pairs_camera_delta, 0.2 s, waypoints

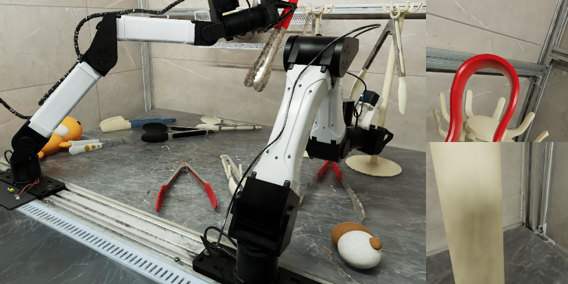R 439 -22 858, 87 -11 47, 48 31 -82, 49. L 205 -351 857, 93 -32 16, 19 7 -98, 8. Camera 372, 0 -94 -34

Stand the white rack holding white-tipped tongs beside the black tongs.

R: position x=+10 y=+3 z=+11 rotation rx=-2.0 ry=-1.6 rz=+0.2 grip=-4 | L: position x=+14 y=+21 z=+10 rotation rx=-0.1 ry=-0.6 rz=+1.4 grip=-8
